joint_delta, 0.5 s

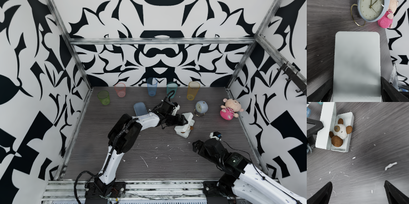R joints 40 38 24 -39 15 59, 189 -209 90, 62 17 -77, -28 -86 -41, 89. L joints -42 125 87 -5 30 -36, 365 -125 69, 14 -78 -61, -35 -62 70, 77. Camera -121 69 890, 62 -1 -78, -1 -100 1

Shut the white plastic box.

R500500500500500500501 L422513605302273589490
